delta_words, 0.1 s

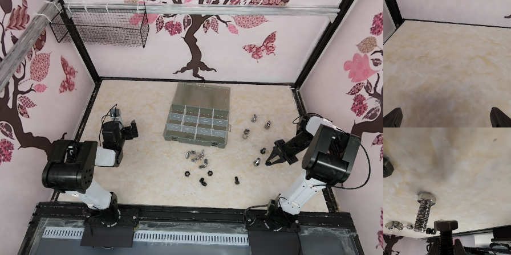R 337 825 379, -52 84 -15, 45 12 -88, 13. L -307 804 556, -8 39 92, 100 -1 9, 88. Camera 897, 0 83 55, 100 0 0

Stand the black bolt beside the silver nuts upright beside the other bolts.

R right 25 down 27 away 3 tipnear 7 cw 8 close 5 L right 0 tipaway 0
